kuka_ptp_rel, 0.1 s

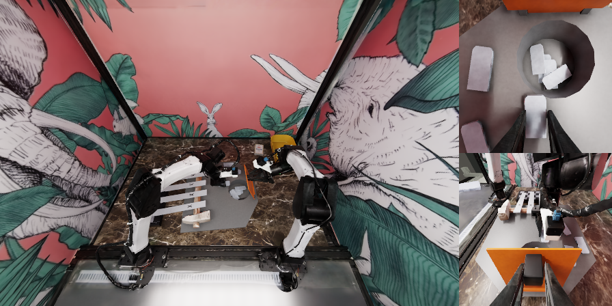R joints -3 110 88 -87 -62 -112, 317 -171 186, -10 89 -45, 99 12 0, 24. L joints -37 121 97 -49 19 44, 337 -30 76, 0 -43 -90, -100 -7 4, 29. Camera -43 -67 796, 64 1 -77, 3 -100 1

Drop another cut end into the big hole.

R: GRIP(10.2)
L: PTP_REL {A1 -0.39, A2 -0.41, A3 -0.83, A4 2.04, A5 0.83, A6 -1.05}
L: GRIP(0.0)
